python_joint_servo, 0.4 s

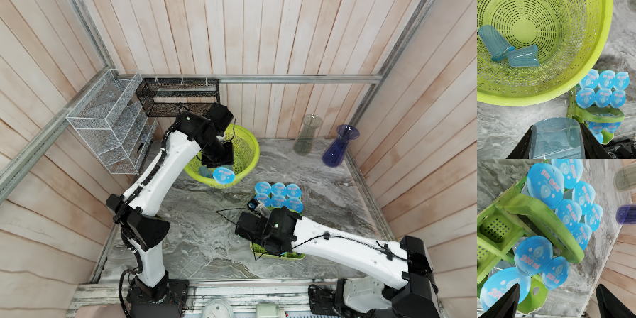R joints 68 90 75 -76 39 23, 197 -97 172, 57 -26 -78, 53 -62 59, 76. L joints -28 110 128 -87 4 -33, 359 98 274, 28 -22 -93, 4 -97 24, 42. Camera -51 28 799, 63 4 -77, 6 -100 0
right.servo_j([1.192, 1.577, 1.302, -1.325, 0.685, 0.401])
right.gripper.move(0.076)
left.servo_j([-0.495, 1.927, 2.240, -1.517, 0.065, -0.584])
left.gripper.move(0.042)

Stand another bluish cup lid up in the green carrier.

right.servo_j([1.227, 1.591, 1.374, -1.375, 0.795, 0.237])
left.servo_j([-0.639, 1.881, 2.030, -1.431, -0.029, -0.637])
left.gripper.move(0.000)
